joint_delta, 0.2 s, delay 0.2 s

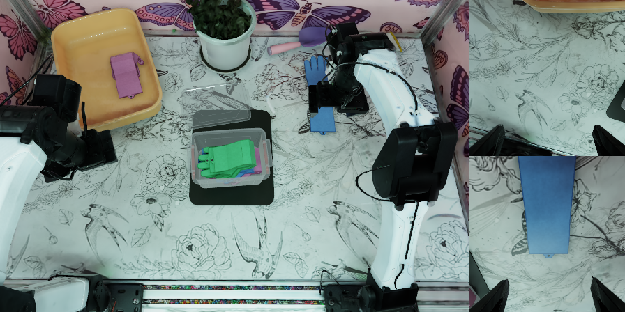R joints 9 131 118 -77 0 9, 441 -241 83, 0 0 -100, 0 -100 0, 85. L joints -2 82 74 -74 -4 -22, 269 305 174, 15 5 -99, 34 -94 0, 91. Camera 5 5 864, 38 0 -93, 0 -100 1

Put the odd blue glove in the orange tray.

R501509415591499499501
